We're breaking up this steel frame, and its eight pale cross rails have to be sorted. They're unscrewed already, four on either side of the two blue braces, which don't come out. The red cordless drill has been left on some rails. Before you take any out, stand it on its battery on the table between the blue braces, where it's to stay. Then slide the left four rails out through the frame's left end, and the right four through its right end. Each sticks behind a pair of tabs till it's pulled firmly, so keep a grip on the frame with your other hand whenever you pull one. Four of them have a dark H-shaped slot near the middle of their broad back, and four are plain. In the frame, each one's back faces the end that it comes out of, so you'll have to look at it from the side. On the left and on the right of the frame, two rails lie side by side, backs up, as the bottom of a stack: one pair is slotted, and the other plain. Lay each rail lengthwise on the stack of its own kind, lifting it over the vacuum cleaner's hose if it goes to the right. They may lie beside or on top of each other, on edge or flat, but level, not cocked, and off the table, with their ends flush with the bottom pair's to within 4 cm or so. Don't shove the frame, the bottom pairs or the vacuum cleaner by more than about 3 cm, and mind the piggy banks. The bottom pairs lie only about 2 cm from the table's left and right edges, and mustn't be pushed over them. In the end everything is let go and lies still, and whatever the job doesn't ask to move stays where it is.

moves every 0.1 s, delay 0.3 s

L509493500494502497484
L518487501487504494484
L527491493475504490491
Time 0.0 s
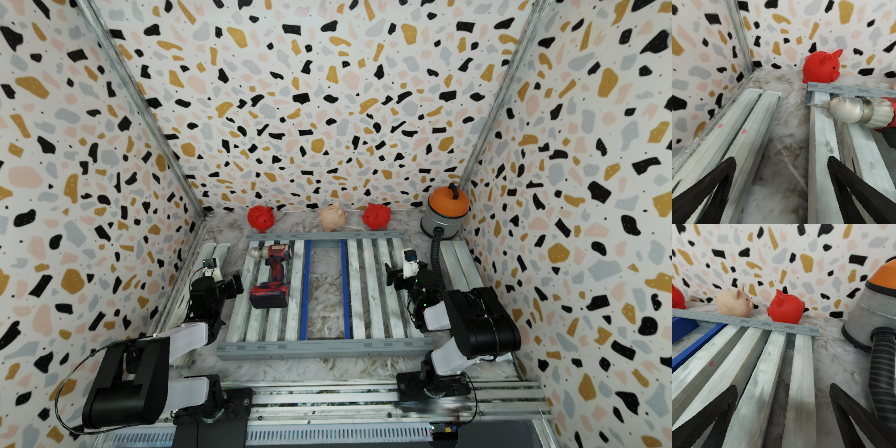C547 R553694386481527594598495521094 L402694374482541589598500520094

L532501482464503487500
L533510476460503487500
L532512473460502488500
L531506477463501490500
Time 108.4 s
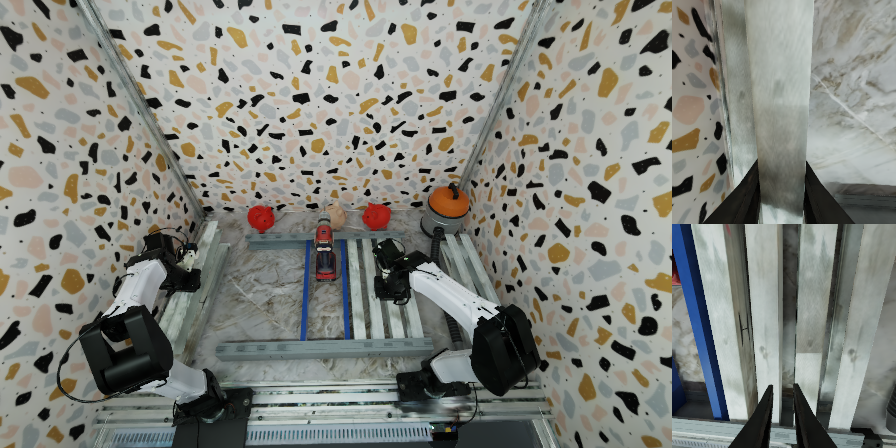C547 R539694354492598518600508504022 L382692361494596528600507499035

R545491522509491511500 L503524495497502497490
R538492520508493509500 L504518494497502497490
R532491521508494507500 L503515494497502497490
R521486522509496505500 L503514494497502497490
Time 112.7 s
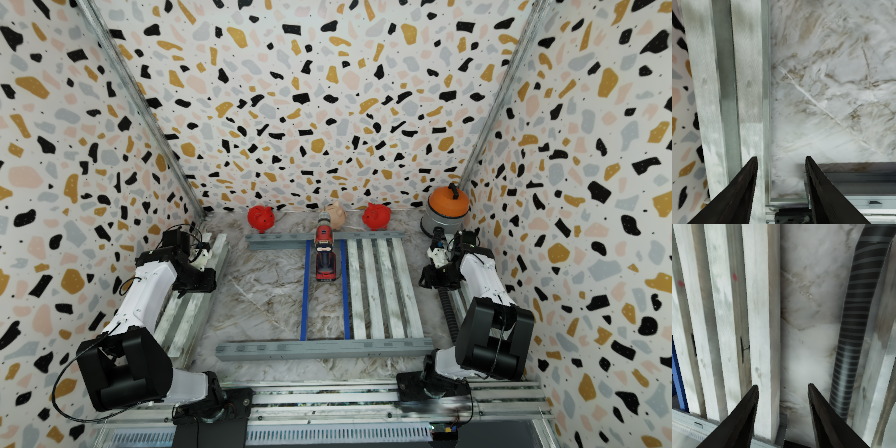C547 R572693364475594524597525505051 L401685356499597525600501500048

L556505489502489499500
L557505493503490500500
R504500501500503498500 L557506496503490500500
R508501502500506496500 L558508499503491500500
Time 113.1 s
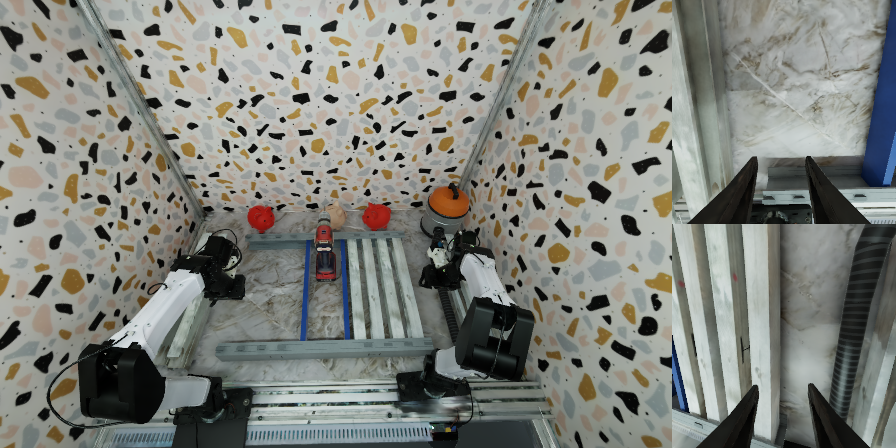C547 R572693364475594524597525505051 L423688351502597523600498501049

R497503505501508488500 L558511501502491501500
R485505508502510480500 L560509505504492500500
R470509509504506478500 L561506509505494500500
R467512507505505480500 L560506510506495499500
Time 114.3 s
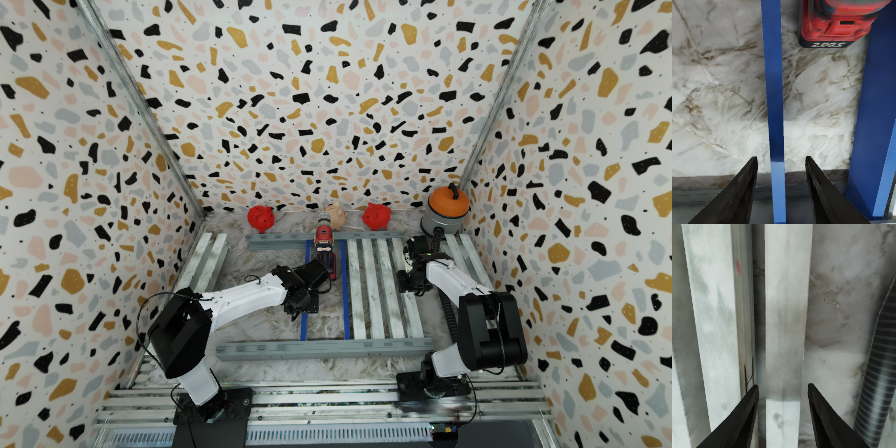C547 R559707368498597526600500506051 L474705349505597524600495501049

R502511497 L491510508502499504500
R502509496 L494505507503500503500
R502507495 L494503505502500504500
R502506495 L493503505502500504500
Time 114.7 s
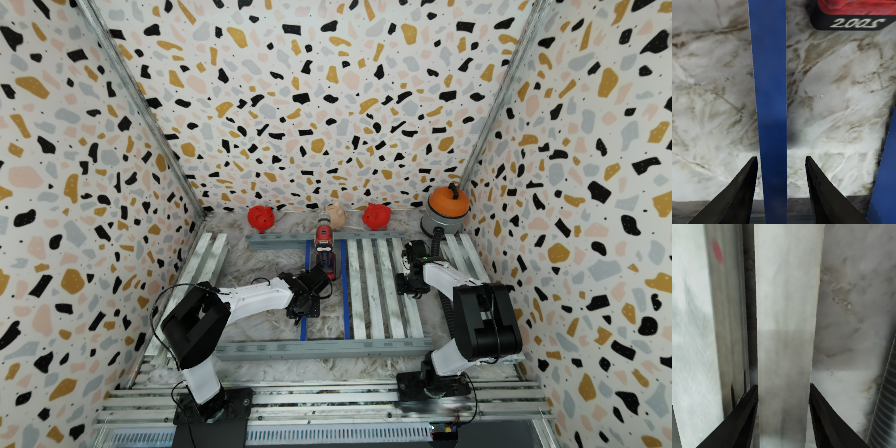C547 R559712369499597526600500506051 L474714349503597522600496502049

R502506494 L493503504502500504500
R502506494 L493503504501500504500
R502505495 L493503503501500504500
R501503498 L495502502501501503500
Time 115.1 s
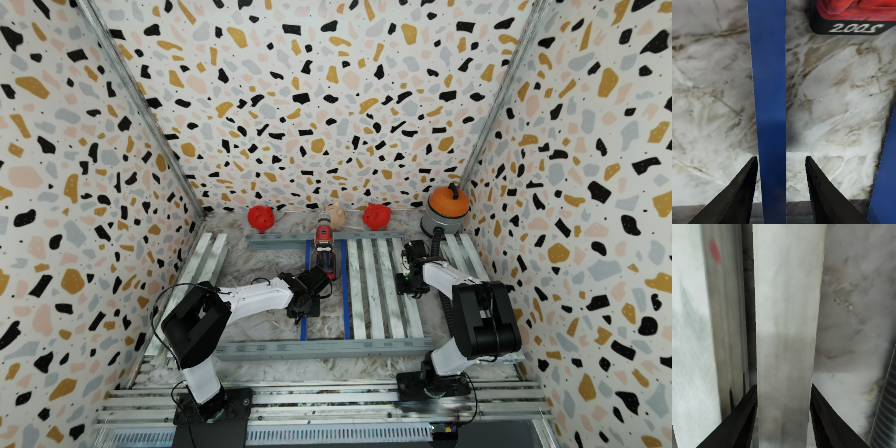C547 R559712369499597526600500506051 L474714350504597523600496503049

L496500502
L498500500
hold
hold
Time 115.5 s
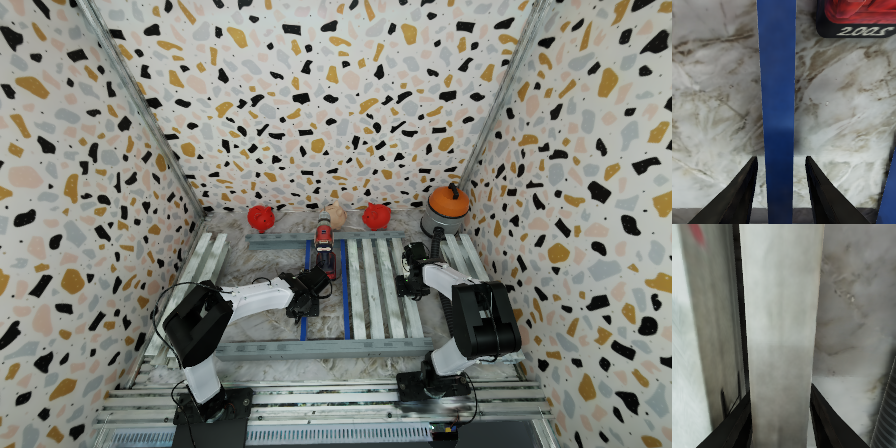C547 R560714368500597525600499505051 L473715351501597525600498503049

hold
hold
hold
R500501500500500500460 L500501499499500500460
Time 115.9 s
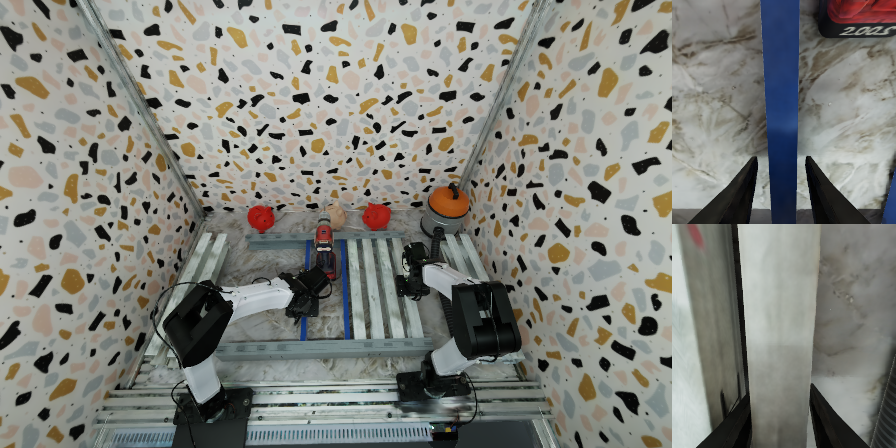C547 R560714368500597525600499504051 L472715351500597525600499502049

R500502500500500500460 L499503498498500500460
R500502500500500500467 L499502498498500500470
R501502500500501500467 L497502497498500501484
R515502499500503495467 L481509489494499508484
R528502498499505490490 L465516481491498515484
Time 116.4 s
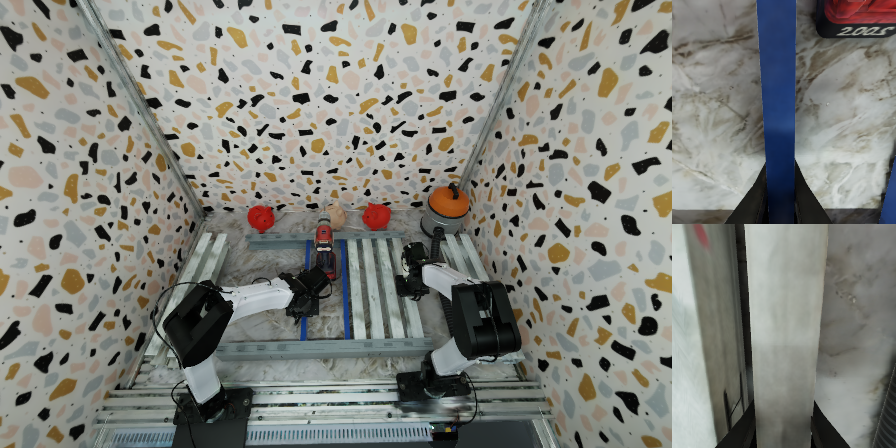C547 R559714368499597525600499505034 L473715351501597525600498502016

R537474524514510483490 L443529460481498525490
R547446550528514476490 L422542440471497534490
R546447549527514476490 L422541440471497533490
R544448548526514478490 L425538442472497532490
R543485507505510483490 L432529455479497529490
R500500500500500500490 L500500500500500500490
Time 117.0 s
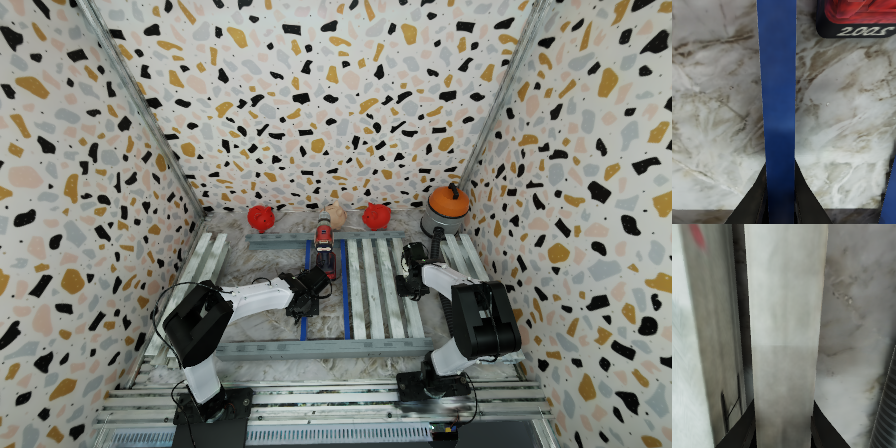C547 R560714369503597526600496504034 L473715351501597525600498502016

R500500500 L500500500500500500490
R494499501 L499500499
R496498502 L497501498
R496498502 L497501498
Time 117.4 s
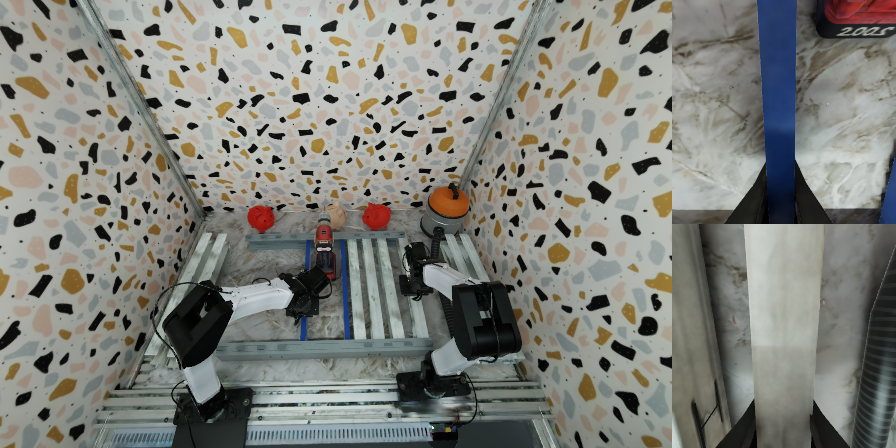C547 R564713369510596527599489501033 L473715351501597525600498502016

R496498502 L497501498
R496498502 L497501498
R496498502 L497501498
R497498502 L497501498
R497498502 L497501498
R498498502 L498501499
R512497502500498501490 L489506494497499505490
R526497502499497502490 L481511490494499509490
R532496502499496502490 L489507494496499505490
R533496501499497500490 L498503498498500501490
R524495501499496499490 L498503498
R517495501499497499490 L498503498
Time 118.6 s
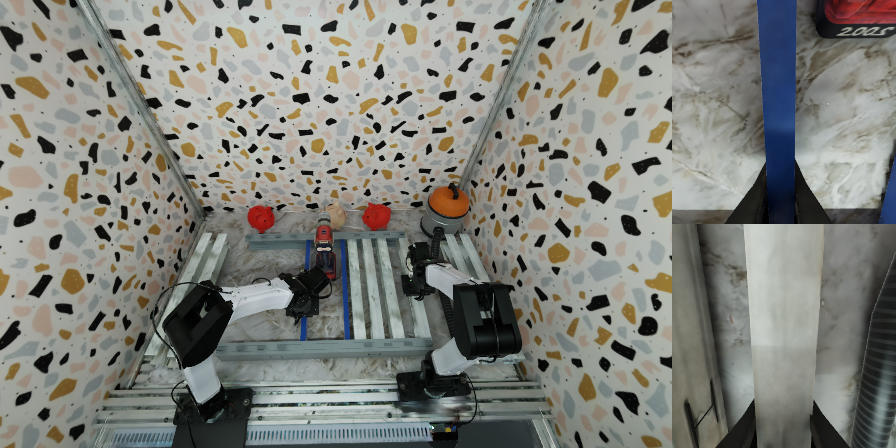C547 R567714369507596526600492502033 L473715351501597525600498502016

R512495501 L498503498
R509495501 L498503498
R507495502 L498503498
R507495501 L498503498
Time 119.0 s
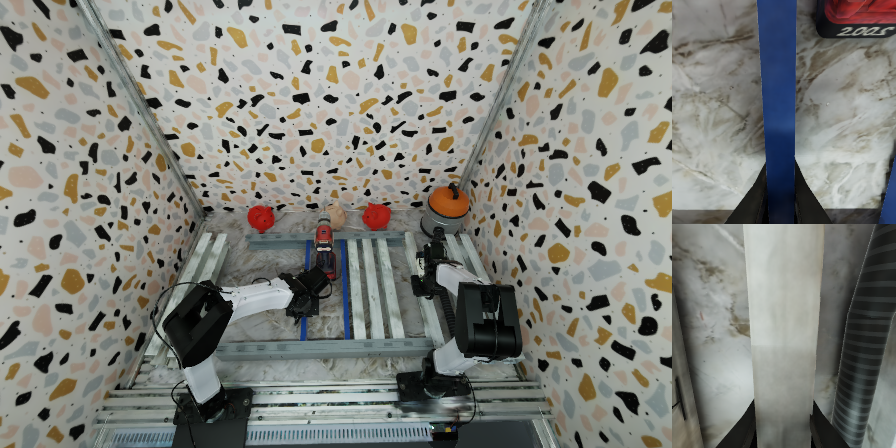C547 R574714369505596526600493505033 L473715351501597525600498502016

R506495502 L498503498
R506496502 L498503498
R504496504 L498503498
R503497505 L498503498
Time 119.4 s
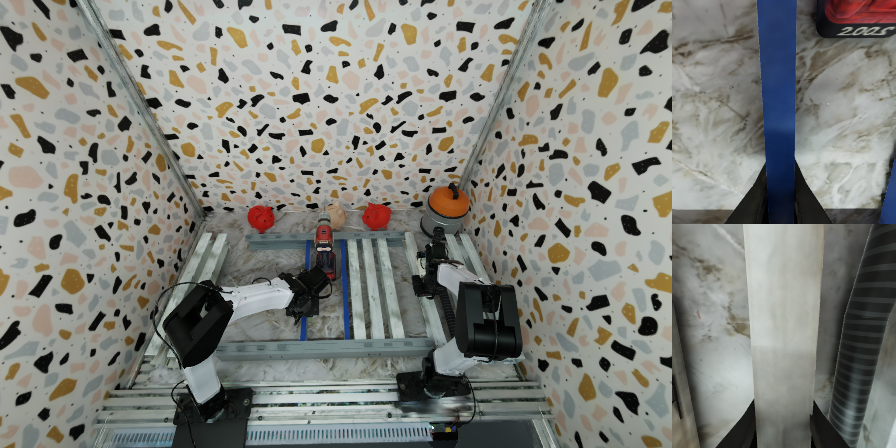C547 R574714368505597525600493506033 L473715351501597525600498502016

R501499503 L498503498
L498503498
L498503498
L498503498
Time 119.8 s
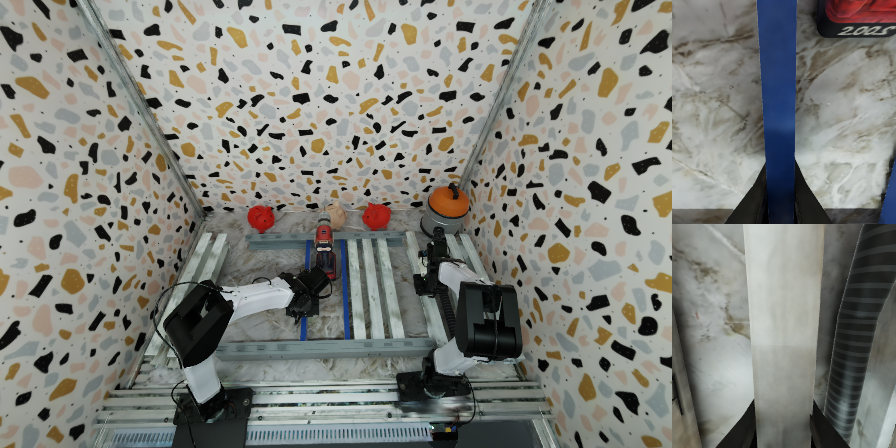C547 R575712369506597525600493505033 L473715351501597524600499502016

L498503498
L498502498
R501478500 L498502498
R502456499 L498502498
R502439488497499500490 L498503498
R501432476494499501490 L498502499
R502438471493497501490 L498502498
R503448472493496501490 L498502498
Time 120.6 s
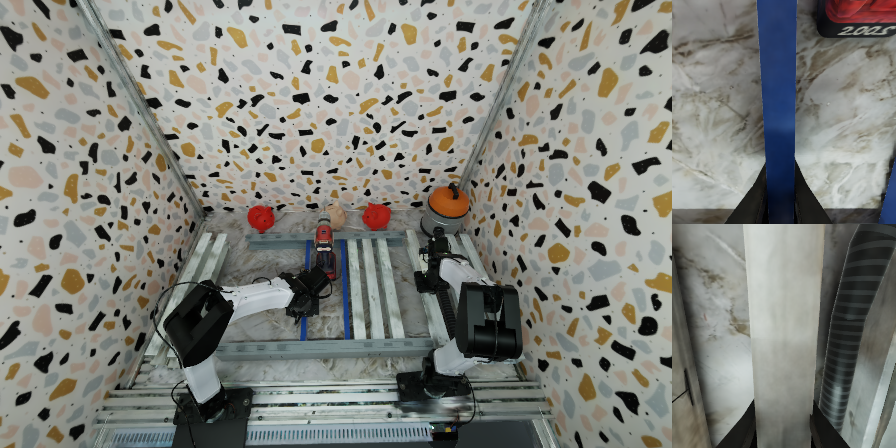C547 R576706370506597525600493505033 L473715351501597524600499502016

R513462471495494501490 L498503498
R521470471498493501490 L498502499
R537481470500493501490 L498502498
R546487473501493501490 L498502498
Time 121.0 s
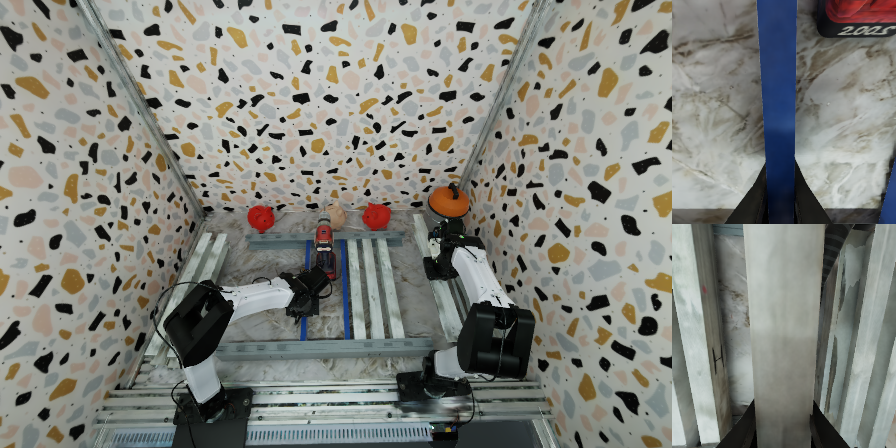C547 R578686368507596526599491506033 L473715351501597524600499502016

R553492481502493502490 L498503498
R556494487502494502490 L498502499
R555497496502494502490 L498502499
R553500502502495503490 L498502498
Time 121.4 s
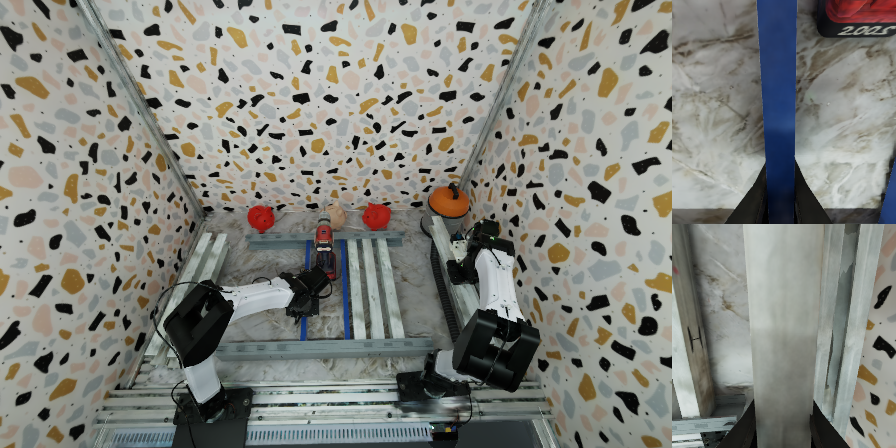C547 R594680360508597524599491504033 L473715351501597524600499502016

R541504506503496502490 L498502498
R531507508504497502490 L498502498
R516513509504497502490 L498503498
R509516510504497502490 L498502499
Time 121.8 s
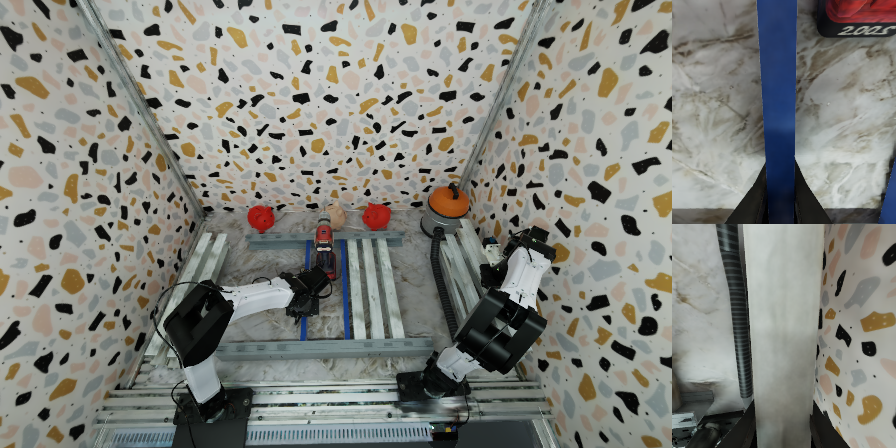C547 R616680357509597523600491501033 L473715351501597524600499502016

R503518510504497502490 L498502499
R498522507504498502490 L498502498
R493525502502498504490 L498502498
R491525500501499505490 L498502498
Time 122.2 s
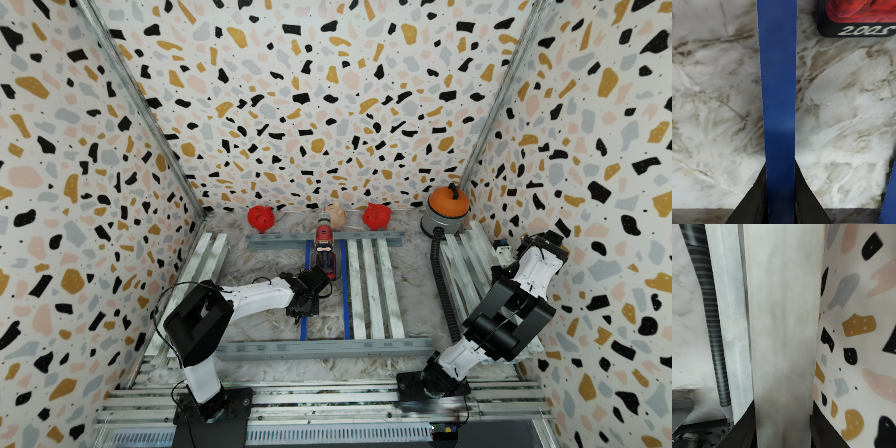C547 R624684358510597524599490502033 L473715351501597524600499502016

R491519501501499505490 L498502499
R491515500502499505490 L498502498
R491511500502499505490 L498502498
R491508500502499505490 L498503498
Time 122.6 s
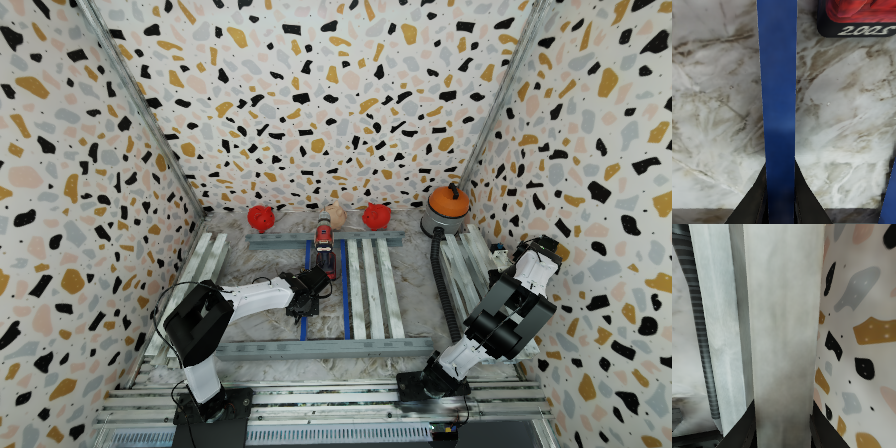C547 R625690358509597524599490502033 L473715351501597524600499502016

R491506501501499505490 L498502498
R490506501501499505490 L498502498
R490506500501499505490 L498502498
R490506500501499505490 L498502498
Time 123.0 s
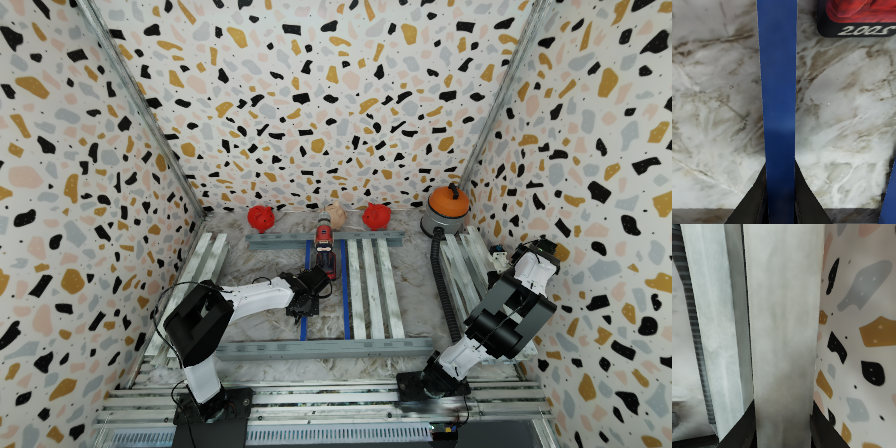C547 R625692358509597524599490502033 L473715351501597524600499502016

R491506500501499504490 L498502498
R493504500501499503490 L498503498
R496502499 L498502498
R498501498 L498502499
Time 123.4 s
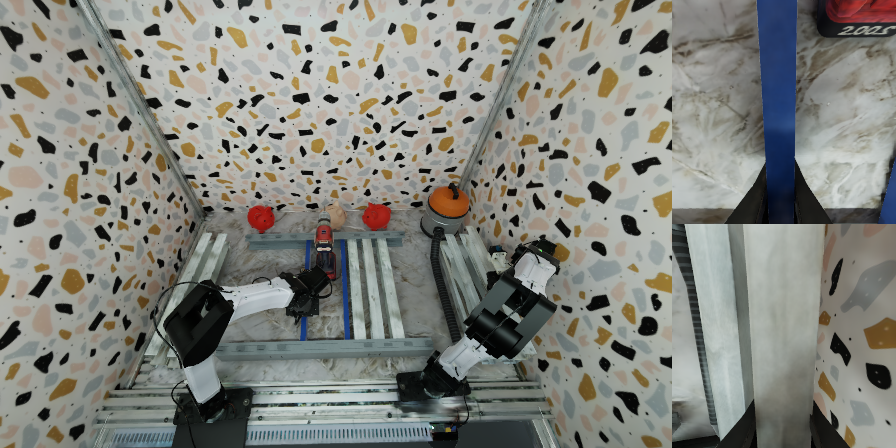C547 R624692359507597525600492502033 L473715351501597524600499502016

R499500498 L498503498
R499500498 L498502498
R499500498 L498502498
R499501498 L498502498
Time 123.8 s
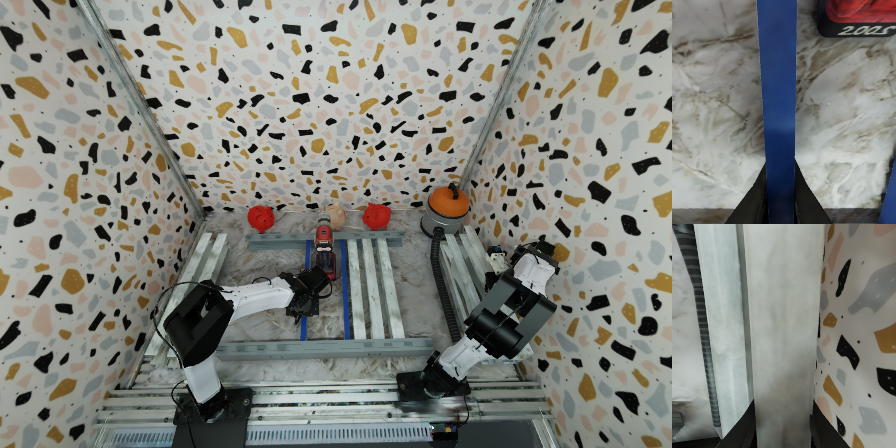C547 R623693359505596526600494503033 L473715351501597524600499502016

L498502499
L498502498
L498502498
L498502498
R499500499499500500520 L498502499
R500501499499500500520 L498503498
R500500499499500500518 L498502498
L498503498
R502498501 L498502498
R502498501 L498502498
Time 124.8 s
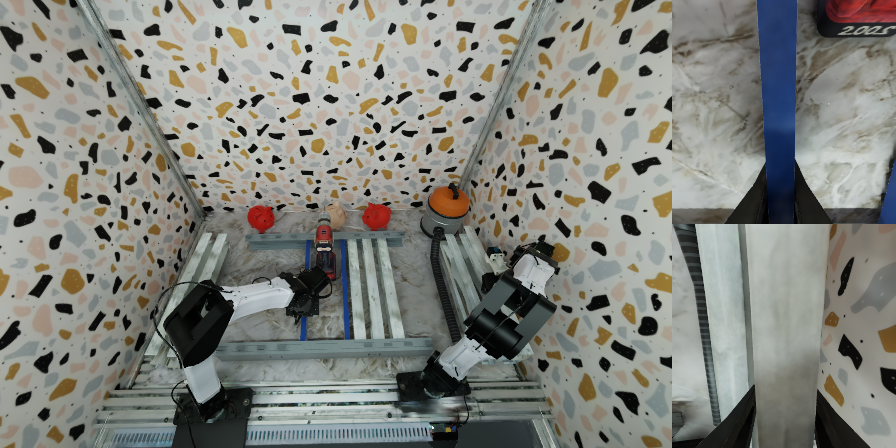C547 R622693358505596526600494503052 L473715351501597524600499502016

R500499499499500501500 L498502498
R497500497498500502500 L498502499
R495485493497500503500 L498502499
R494471491497500503500 L498502499
R498456492 L498502498
R500450493500501500500 L498502498
R498454496501502499500 L498502498
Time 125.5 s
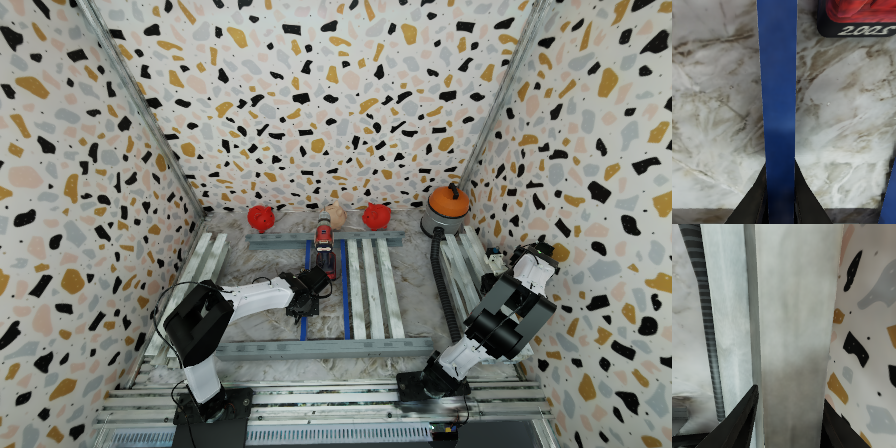C547 R621692357503597524600496504052 L473715351501597524600499502016

R494461498503502499500 L498502499
R481478504504503500500 L498502499
R470492509506504500500 L498502499
R453505514507505502500 L498502498
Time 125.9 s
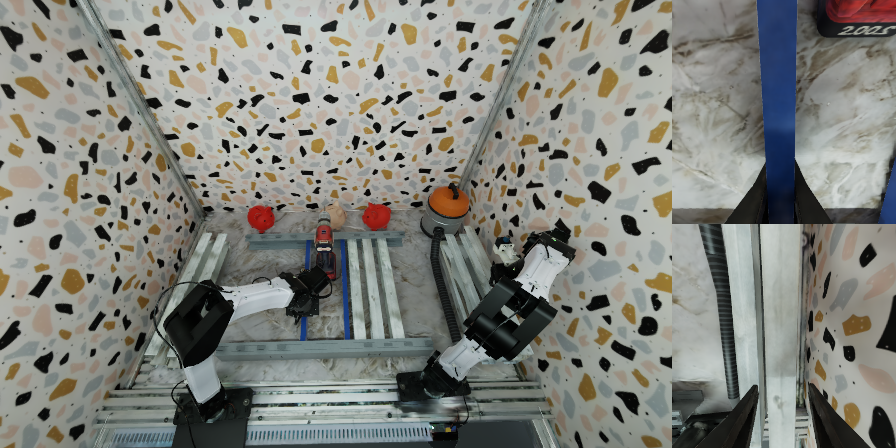C547 R623679357505597525600494503052 L473715351501597524600499502016

R442514516507506503500 L498502498
R440516518508507504500 L498502498
R442515520509508503500 L498502499
R445514521509508503500 L498503498
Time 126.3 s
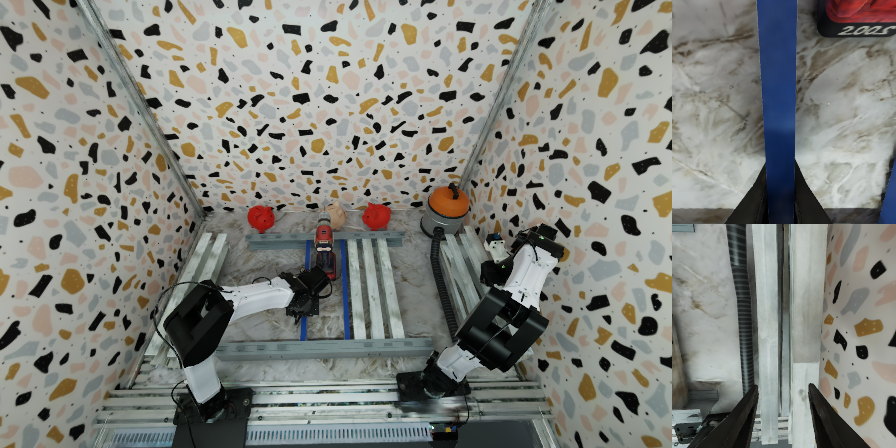C547 R611677358504596528600495503052 L473715351501597524600499502016

R446514521509509503500 L498502498
R446514522509509503500 L498502499
R446515522510510503500 L498502498
R445514523510510503500 L498502498
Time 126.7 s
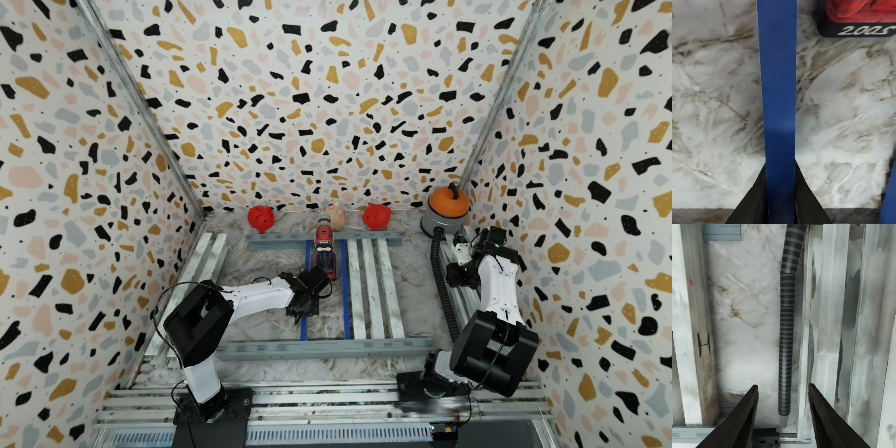C547 R589684362499595532600500504052 L473715351501597524600499502016

R444513524511510503500 L498502499
R445512524510509503500 L498502498
R447513523510508503500 L498503498
R456514519507507503500 L498502498
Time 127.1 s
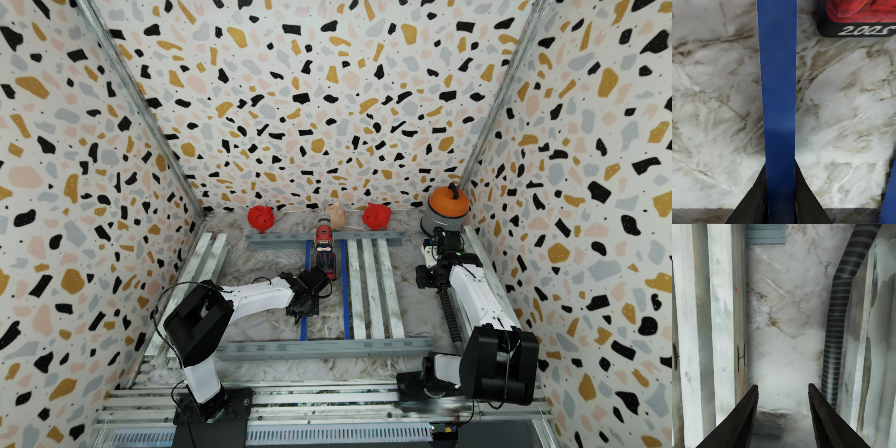C547 R567691366494593536600504506052 L473715351501597524600499502016

R463515515505506502500 L498502499
R476511511504505501500 L498502498
R484508509503503500500 L498502498
R494504507503503499500 L498502498
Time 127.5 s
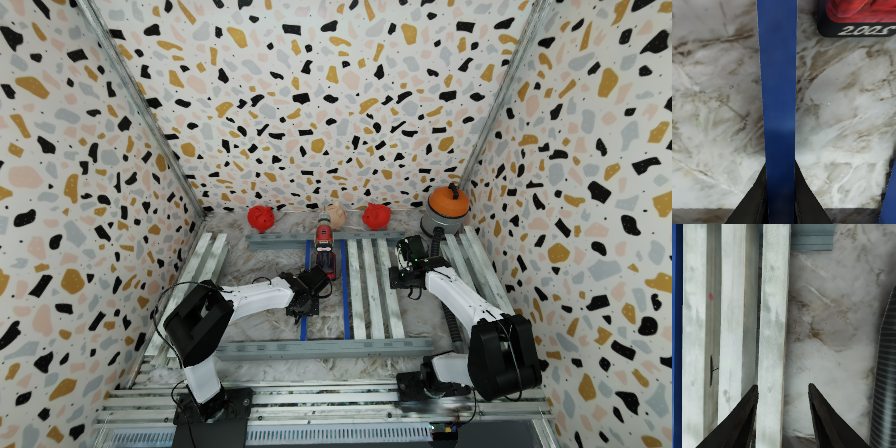C547 R548696369491591540599507508052 L473715351501597524600499502016

R499503507502504499500 L498502499
R502502506502504499500 L498502499
R502502506502503499500 L498502498
R502502506502503498500 L498502498
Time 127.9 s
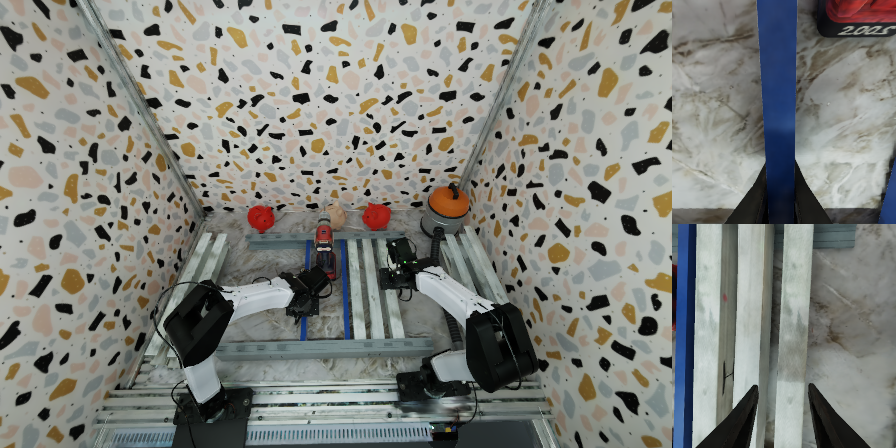C547 R542698370490591541599508508052 L473715351501597524600499502016

R502502505502503498500 L498502498
R501502504502503499500 L498502498
R501501503 L498502499
L498503499
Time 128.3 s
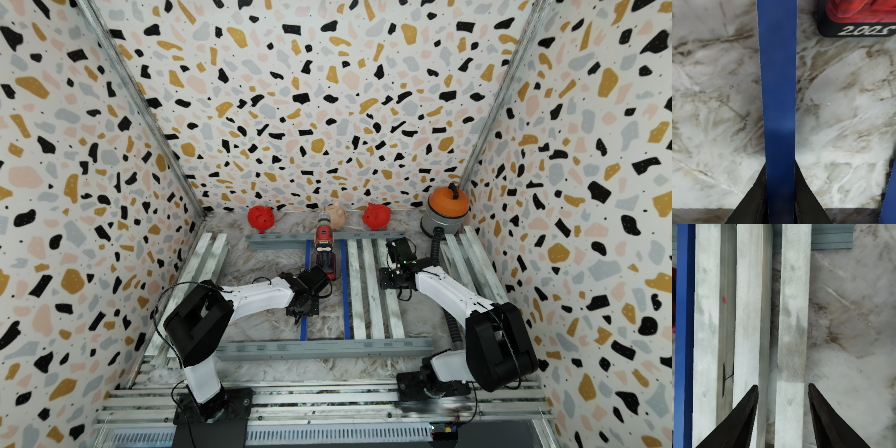C547 R542698370491591541599507507052 L473715351501597524600499502016

L498502499
L498502498
L498502498
L498502498
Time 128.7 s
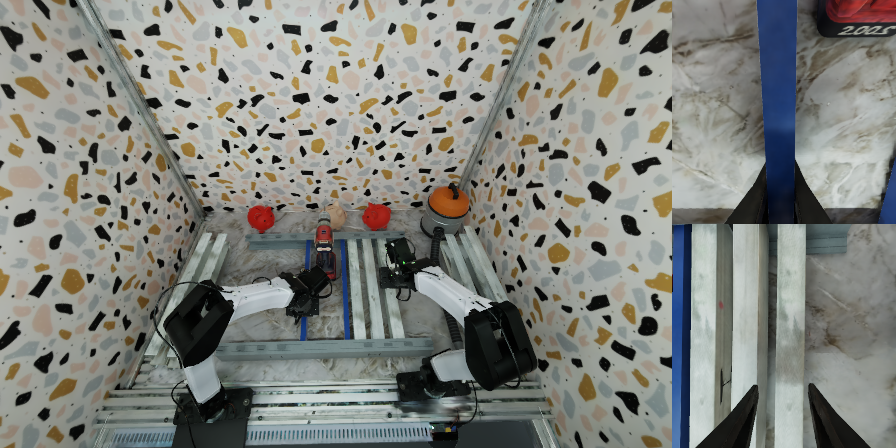C547 R543698371492590543600506505052 L473715351501597524600499502016

R500510498496499498500 L498502499
R501519496493499497500 L498502499
R502528494490499496500 L498502498
R502531493488499496500 L498502498
R503529492489499496500 L498502499
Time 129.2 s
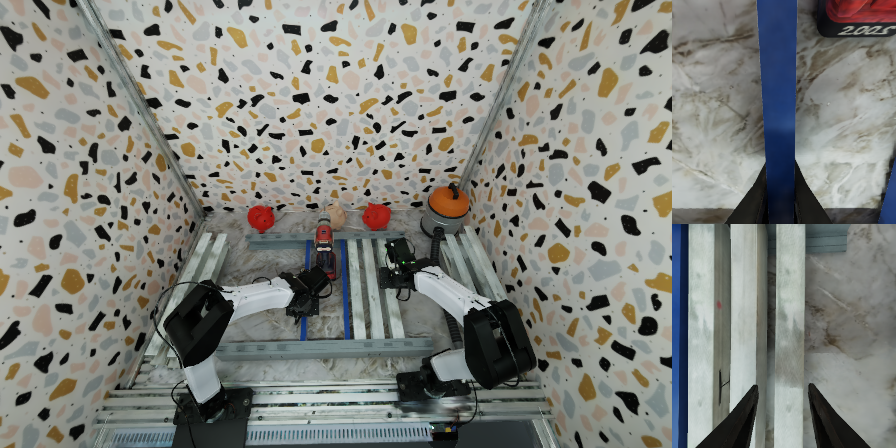C547 R543700371493591541600506505052 L473715351501597524600499502016

R503527492490499496500 L498502499
R501515495494499498500 L498502498
R500506497497499499500 L498503498
L498502499
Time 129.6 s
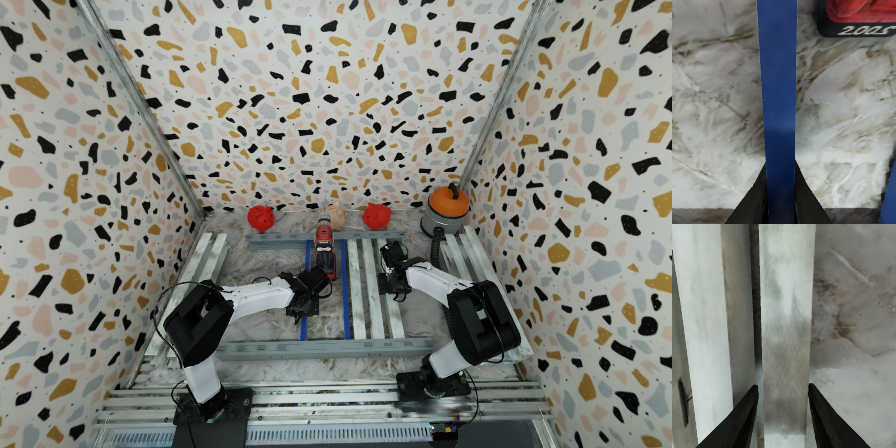C547 R544710369497596529600502504052 L473715351501597524600499502016

L498502498
L498502498
L498502498
L498503498
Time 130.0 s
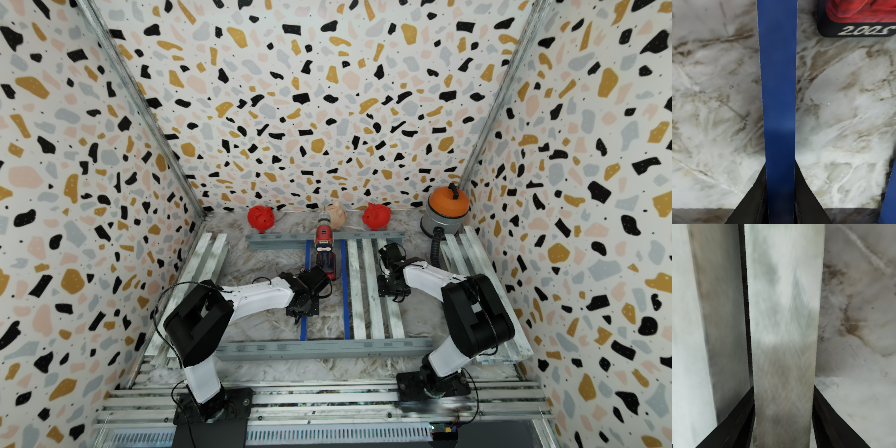C547 R544713368499597526600500504052 L473715351501597524600499502016

L498502499
R499498500500500500460 L498502499
R498498501499500500460 L498502498
R498498502500500500466 L498502498
R497497502500500501466 L498502498
R513500499498502495466 L478514485493499509490
R528502495497504489490 L459525471486498518490
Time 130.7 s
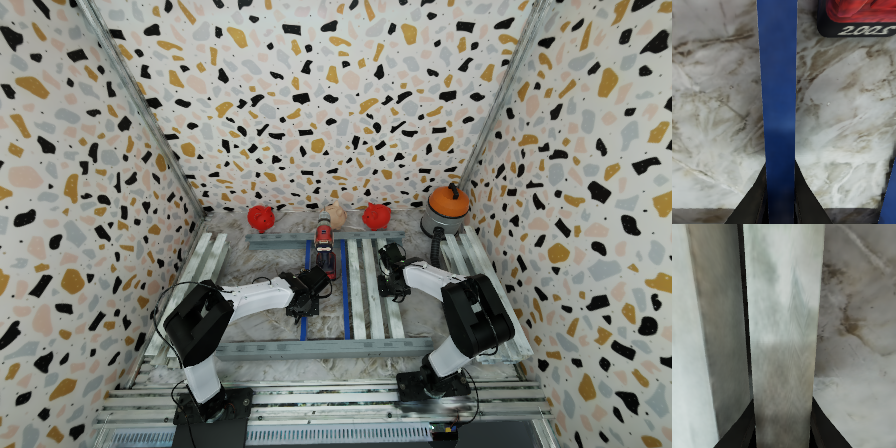C547 R544713368499597526600500504035 L473715351501597524600499502016

R535477519510508484490 L444530461482498524490
R540452541523512478490 L429534451477498531490
R539453540522512479490 L429534451478498530490
R539456538521512480490 L432532453478498529490
R547490500502509480490 L436525460482498527490
R556523461482506479490 L439521467486497526490
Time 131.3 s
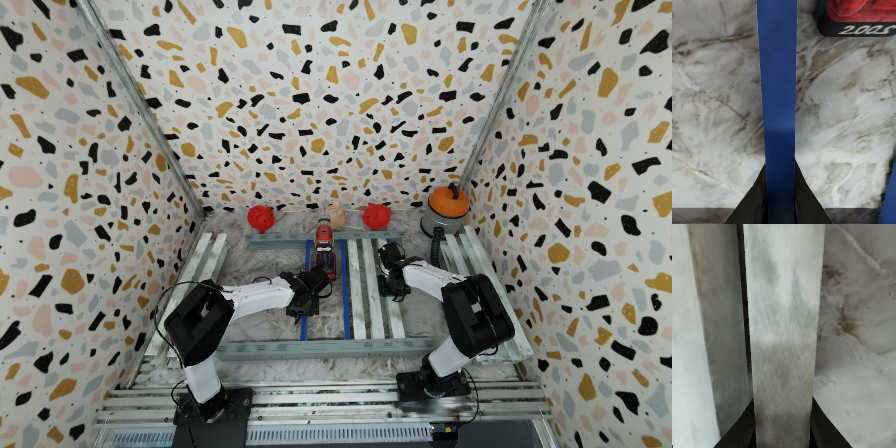C547 R544713368501597525600498504035 L473715351500597524600499502016

R555521463483505479490 L439521467486497526490
R553519465485505480490 L438522467485497526490
R545516467486504481490 L439522467485497526490
R542516467486505482490 L439522467485497526490
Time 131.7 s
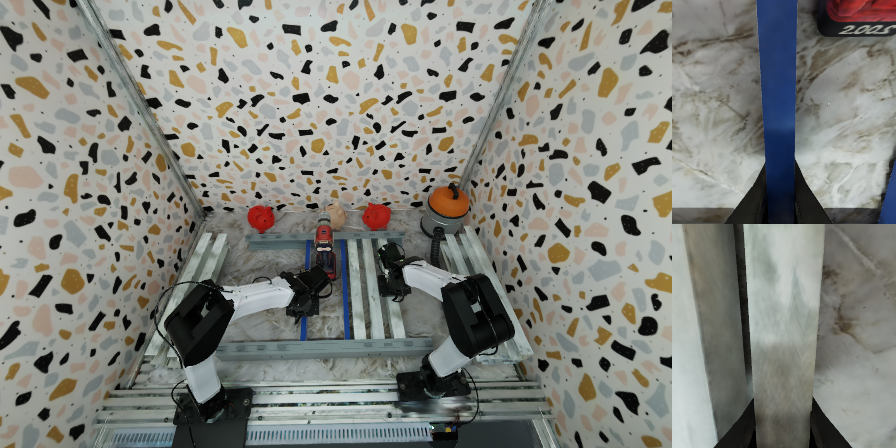C547 R546713368503597525600496504035 L473715351500597524600499502016

R542516467486505482490 L439522467485497526490
R542516467486505482490 L438522467485497526490
R542516467486505482490 L438522466485497526490
R542516467486505482490 L438522467485497526490
R533484506506508483490 L435527460482498528490
R524451544525511484490 L432532452478498529490
R522452543525510486490 L432532453478498529490
R510456541523507493490 L432532453479498529490
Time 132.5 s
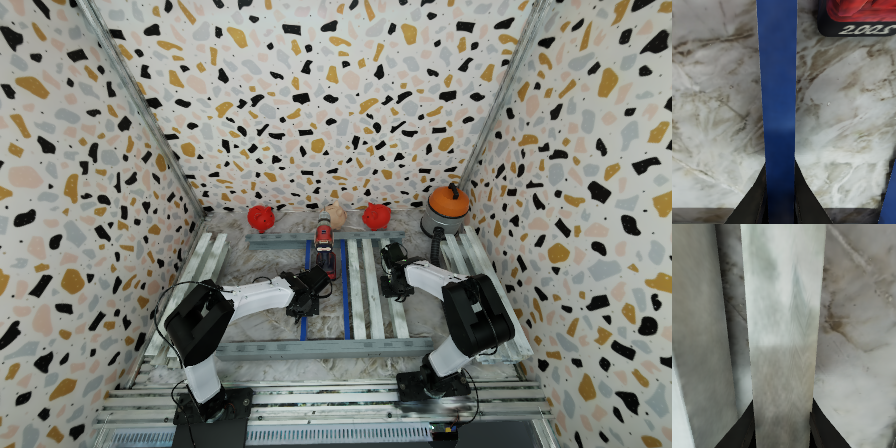C547 R548713367505597524600493504035 L473715351500597524600499502016

R520489503503506492490 L435526460482498527490
R529521465484504492490 L439520468486497526490
R528520466484503492490 L439522467486497526490
R525518469486503492490 L439522467485497526490
R522517469486502492490 L438522467485497526490
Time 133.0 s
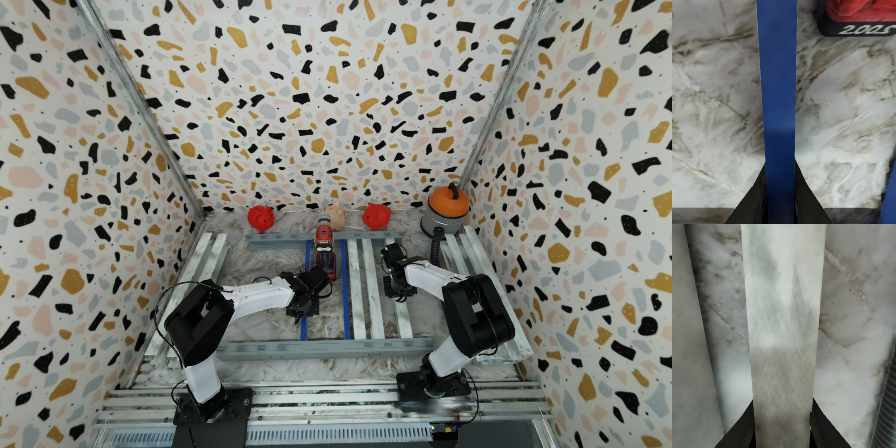C547 R552713367514596524599486501035 L473715351500597524600499502016

R522517469486502492490 L439522467485497526490
R522517469486502492490 L439522467485497526490
R522517469486502492490 L439522467485497526490
R522517469486502492490 L438522466485497526490
R522517469486502492490 L438522466485497527490
R522517469486502492490 L439522467485497526490
R529512479490500493490 L462515480491498516490
R536506489494498494490 L485508492497499506490
R542502498498496494490 L492506495499500503490
R543497507502496494490 L499502499500500500490
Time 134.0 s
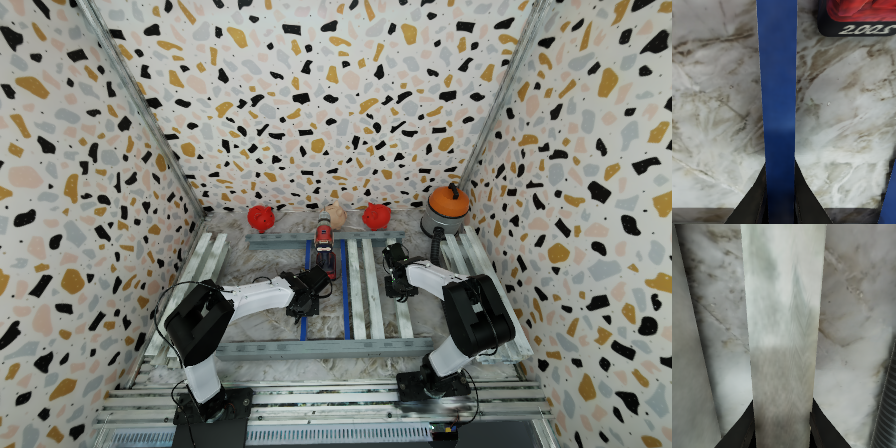C547 R553713367513596524599487501035 L473715351500597524600499502016

R542496506503497496490 L498502499
R539495505503497499490 L498502499
R536495503502497502490 L498502499
R532495503502497504490 L498502498
